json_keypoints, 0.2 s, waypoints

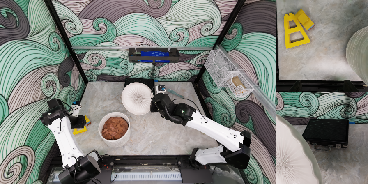R 286 -49 301, 79 23 -57, 17 -97 -17, 2. L 180 395 230, 33 -1 -94, 1 -100 2, 55. Camera -131 60 885, 64 -2 -77, -1 -100 1
{"right": {"points": [190.8, -76.7, 369.1, 283.7, -37.8, 302.9, 287.3, -59.4, 299.1]}, "left": {"points": [139.7, 396.9, 343.4, 180.0, 357.5, 231.0, 179.0, 432.7, 229.4]}}

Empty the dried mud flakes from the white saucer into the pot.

{"right": {"points": [209.6, -108.1, 343.2, 290.3, -63.7, 265.7, 293.4, -82.7, 260.6]}, "left": {"points": [140.0, 397.1, 343.5, 180.1, 357.9, 230.9, 179.1, 433.1, 229.5]}}
